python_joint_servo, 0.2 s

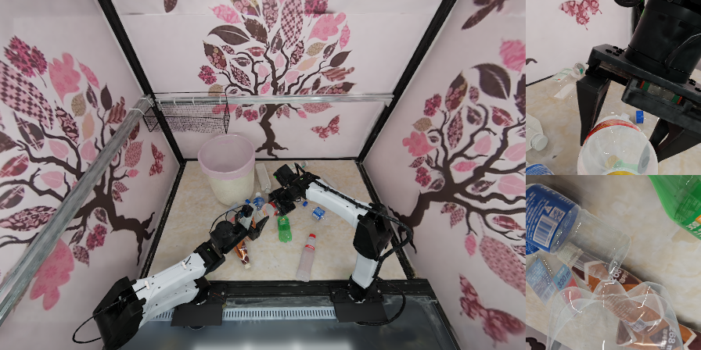R joints 40 107 92 -55 -15 99, 301 5 163, 10 42 -90, -81 -49 -32, 58. L joints -46 52 19 26 -1 -1, 237 65 224, 71 -69 -12, -70 -72 1, 54. Camera -125 54 897, 64 0 -77, -1 -100 -1
right.servo_j([0.694, 1.860, 1.611, -0.965, -0.265, 1.722])
right.gripper.move(0.058)
left.servo_j([-0.807, 0.913, 0.333, 0.462, -0.017, -0.015])
left.gripper.move(0.054)

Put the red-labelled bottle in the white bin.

right.gripper.move(0.048)
left.servo_j([-0.808, 0.910, 0.327, 0.461, -0.015, -0.013])
